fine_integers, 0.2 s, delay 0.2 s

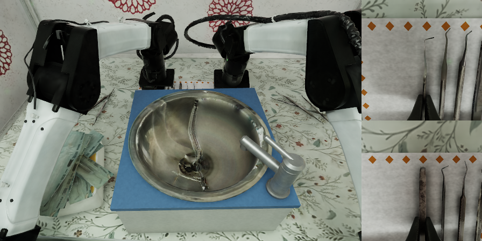R 506 -118 17, 33 -2 -94, -4 -100 1, 8. L 504 105 17, 24 -1 -97, -4 -100 0, 3. Camera -71 13 486, 70 3 -72, 3 -100 -2
50569,-11829,1739,30834,-612,5215,759,50375,10473,1746,31140,-665,3760,310

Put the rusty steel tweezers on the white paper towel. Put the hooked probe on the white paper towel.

50750,-11876,2064,30811,-665,5344,0,50845,10526,2281,31148,-463,4204,0
